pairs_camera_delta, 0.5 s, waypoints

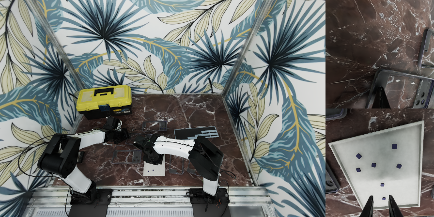R -52 304 823, -4 61 79, 98 19 -9, 21. L -232 186 952, 37 23 90, 85 -47 -23, 0. Camera 878, 0 -62 -78

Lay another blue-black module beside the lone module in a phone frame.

R: position x=+1 y=+17 z=+19 rotation rx=-1.6 ry=+3.1 rz=-0.6 grip=+1 | L: position x=-2 y=+5 z=+1 rotation rx=-1.2 ry=-0.4 rz=+0.3
